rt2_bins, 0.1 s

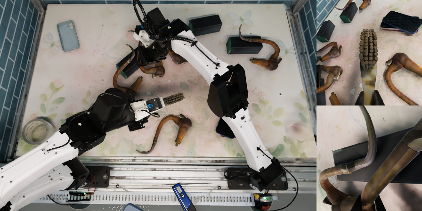R 418 105 65, -3 57 -82, 48 -71 -51, 17. L 207 53 165, 45 -69 -56, -89 -33 -31, 14. Camera -30 22 843, 34 2 -94, 1 -100 -1

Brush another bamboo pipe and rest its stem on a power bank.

0 128 128 128 128 128 127 255 127 128 127 128 128 128 255
